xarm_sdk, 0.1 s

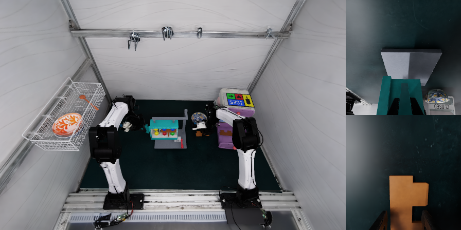R 420 -166 22, -1 27 -96, 100 5 0, 42. L 364 228 145, -1 -42 -91, 100 0 -2, 10. Camera -125 64 865, 64 -2 -76, -1 -100 1
right.set_servo_cartesian([420.2, -166.3, 22.2, 179.8, -15.7, 93.2])
right.set_gripper_position(398)
left.set_servo_cartesian([364.0, 227.7, 144.6, -178.9, 25.1, 90.5])
left.set_gripper_position(96)

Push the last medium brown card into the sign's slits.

right.set_servo_cartesian([415.1, -168.3, 16.2, 180.5, -15.7, 92.2])
right.set_gripper_position(404)
left.set_servo_cartesian([363.9, 227.7, 144.6, -178.9, 25.1, 90.6])
left.set_gripper_position(0)
